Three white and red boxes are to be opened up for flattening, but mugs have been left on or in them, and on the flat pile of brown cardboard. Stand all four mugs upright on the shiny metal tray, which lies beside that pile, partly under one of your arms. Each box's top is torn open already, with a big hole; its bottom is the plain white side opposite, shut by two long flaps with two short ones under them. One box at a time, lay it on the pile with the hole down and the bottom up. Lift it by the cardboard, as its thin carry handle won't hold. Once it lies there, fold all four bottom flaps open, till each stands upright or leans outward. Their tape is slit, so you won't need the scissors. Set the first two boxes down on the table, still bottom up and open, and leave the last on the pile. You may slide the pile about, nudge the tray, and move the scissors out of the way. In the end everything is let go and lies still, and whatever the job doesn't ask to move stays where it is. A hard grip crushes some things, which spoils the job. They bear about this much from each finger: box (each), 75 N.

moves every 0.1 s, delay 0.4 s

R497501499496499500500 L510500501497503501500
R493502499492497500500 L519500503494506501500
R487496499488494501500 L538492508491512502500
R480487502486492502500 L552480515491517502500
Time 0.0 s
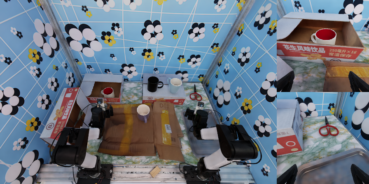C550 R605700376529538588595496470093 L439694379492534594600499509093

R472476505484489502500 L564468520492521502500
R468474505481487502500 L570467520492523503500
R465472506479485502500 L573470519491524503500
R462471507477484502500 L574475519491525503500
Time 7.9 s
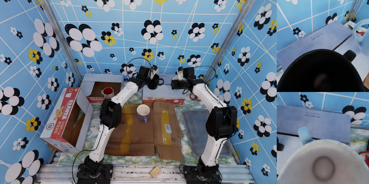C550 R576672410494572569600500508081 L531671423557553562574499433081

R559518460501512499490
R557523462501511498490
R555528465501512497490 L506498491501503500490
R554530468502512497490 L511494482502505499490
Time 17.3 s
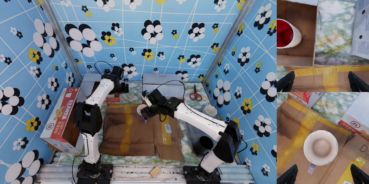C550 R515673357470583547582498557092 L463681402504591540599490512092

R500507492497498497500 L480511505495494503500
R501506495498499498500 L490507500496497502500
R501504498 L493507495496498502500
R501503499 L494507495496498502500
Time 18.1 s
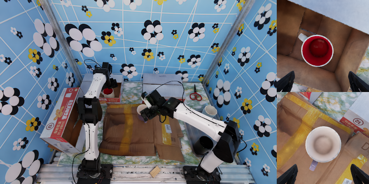C550 R516674355471585544581497558092 L444686412492594534594496533092

L497503499
L498502500
hold
hold
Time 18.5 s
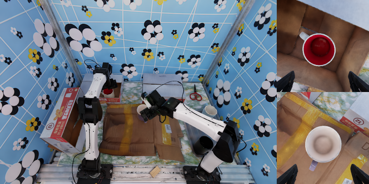C550 R516675355471585544581497558092 L443687411491594532594498534092

hold
hold
R496506505501500501500 L499505506
R491511511502500502500 L497512512502501499500
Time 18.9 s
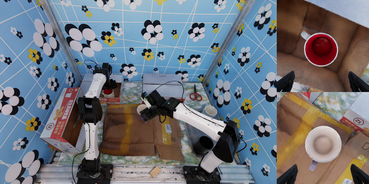C550 R516675355471585544581497558092 L442688411490595531594499534092

R485522518502499503500 L494523519503501499500
R480529524503500503500 L493532524503501499500
R481532526503500503500 L495539523503501499500
R483531526503500503500 L498543520
R487524522502500503500 L500536514501502499500
R489521517501500502500 L501529510500502499500
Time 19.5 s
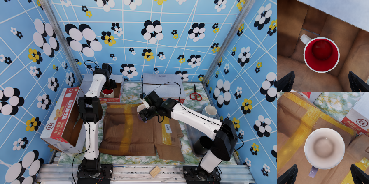C550 R512681358471585544580497559092 L440692415489594533593498536092

R493515511 L501520506
R496510507500500501500 L501515502
R498505505 L502511500499502499500
R499504504 L502509499
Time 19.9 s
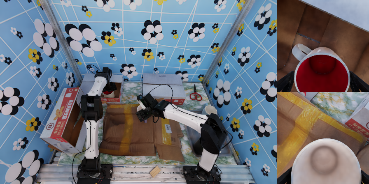C550 R509692363472585545581496559092 L439704420489594532593498536092

R499504504499500501460 L502507499499502499460
R499503503499500501460 L502506499499502499460
R498502502499500501460 L502505498498502500460
R499501502499500501460 L502504498498502500460
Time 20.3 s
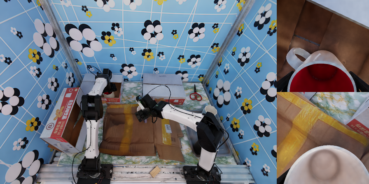C550 R508694364472585545581496559092 L438707420489594532593498537092

R502494499498500499460 L502495493497502500460
R504485496497500498490 L502487489495502500490
R501475497498500500490 L502477493497502499490
R500465499500500502490 L502466499500502499490
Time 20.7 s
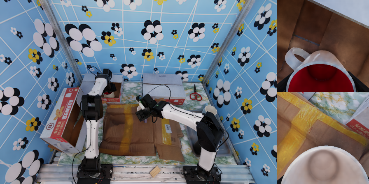C550 R508694365472585545581496559086 L438707421489594532593498536085

R500468501 L502468500
R498469504504501504490 L502469504505501499490
R495470508506501505490 L502471506507501499490
R495470509506501505490 L502471508508500499490
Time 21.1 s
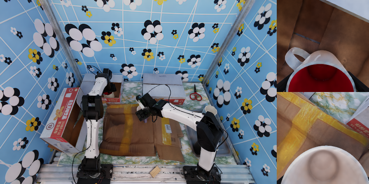C550 R509693363474587541580496559086 L439706419490596527594500535085

R495470510506502505490 L502470510509500499490
R494470510507502506490 L502470510509500499490
R494472510507501506490 L501471510508500500490
R495477509507501505490 L501471510508500500490
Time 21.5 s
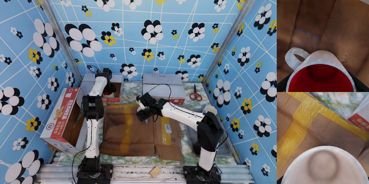C550 R510692362475589538580497560086 L439706417490597524594501535085

R496479508506501505490 L501474508508500500490
R497481507505501504490 L501482504505500500490
R498484506505501504490 L501489501
R499489505504501502490 L501496500
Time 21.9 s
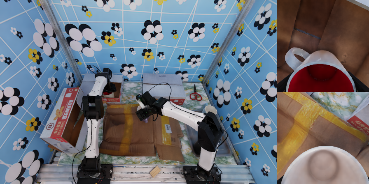C550 R509690363474588539580497560086 L439703419490596526594500535085

R500496503
R501502501 L500502499
R501504500 L500502500
R500504500
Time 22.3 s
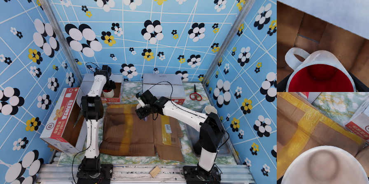C550 R508685364470585543580498560086 L439699420490595531594498535085

R500504499
R500504499
R500504499
R500504499
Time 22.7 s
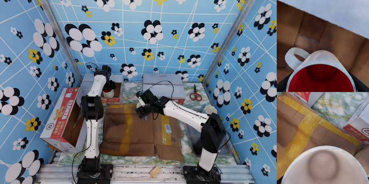C550 R508684364471585544581497559086 L439699420490595530594498535085

R500504499
R500504499
R512503499499505500490 L501491498501501500490
R523502500499510500490 L502480496502502500490
R547501498499519500490 L503462491504504500490
R568497496499526500490 L504447487506506500490
R584491494500531500490 L505438484507507500490
R590488494500533500490 L506437482506507500490
R590492491500533499490 L511448483505510500490
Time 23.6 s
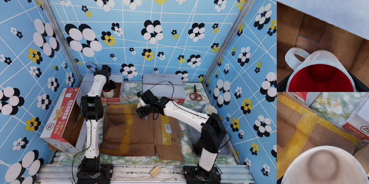C550 R512686364474586545584497554086 L439696419490594532594498534085

R590499488498532498490 L516459485504513501490
R588505487496531498490 L529474483502520502490
R587507488496530498490 L542484480501527502490
R584509492496530498490 L557496470499530502490
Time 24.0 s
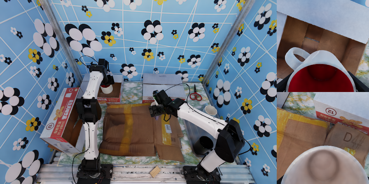C550 R538680364487584553597499525086 L439675415492591541596495529085

R582511494497529498490 L565505465497530502490
R578516501498527498490 L569508462498526501490
R576521505498526498490 L568508462499522501490
R570528516500525499490 L567508462499518500490
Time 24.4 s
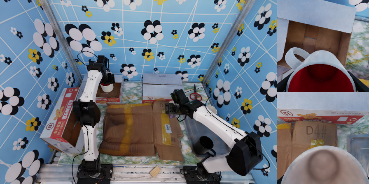C550 R561679364502584554600500497086 L445668409496590543599498514085

R564534527502524499490 L566507461499515500490
R550545527501519499490 L565509461499513500490
R538551521500514499490 L564511459498510501490
R521550510500508499490 L562512458498509501490
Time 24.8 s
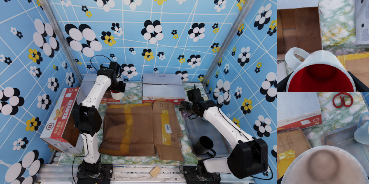C550 R590682366520584550593500463086 L469671391506593537599500484085

R510546504500504499490 L561513458497508502490
R504537499499502499490 L557514460497508502490
R503531495497502499490 L553515463497507502490
R503526492497502499490 L541522475499505502490
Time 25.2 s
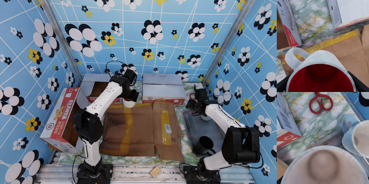C550 R604695373528584546585500448086 L491672376512594533594499467085

R503526490496502499490 L531529486500503502490
R503523490495501499514 L518539499501501502490
R503520491495501499507 L509543508
R503516492496501499506 L503539509501498502490
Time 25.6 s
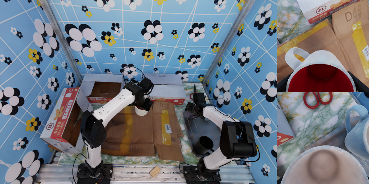C550 R604702374528584546585500447086 L511673362518594530589498455085

R502518487493501499500 L500532506500499503490
R501513477488501500500 L500526504499499503490
R499505471486501500500 L499524503499499503490
R498486466484501500500 L499520503499499503514
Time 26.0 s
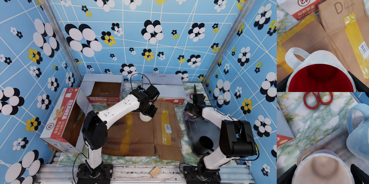C550 R604703375529583548585502447092 L514681359517594529588498453085

R497468463485501500500 L498517503499499503509
R492459466488499500500 L499513504499499503508
R487463466489497500500 L497516500497499504500
R470480470490488500500 L491513494493499508500
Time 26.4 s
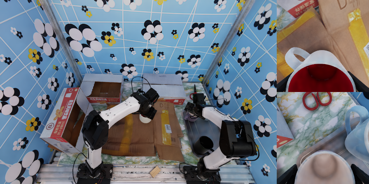C550 R605701374529584546584500446092 L514687359517594529588499453085

R457493475492480499500 L486506489491499510500
R437503474494469499500 L483488485490499512500
R424507474496461499500 L480477481489499512500
R417513470495457499500 L481474483490500512500
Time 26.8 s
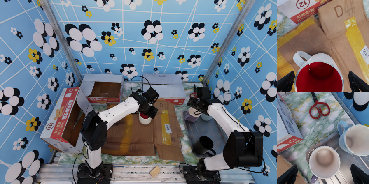C550 R601681372528582550586502449092 L515684361520592533588498453092

R415515470495456498500 L483479485491502511500
R415516471496456497500 L486493501497509510500
R415516471497456497500 L489504516503516510500
R416515470498455497500 L487518538513526510500
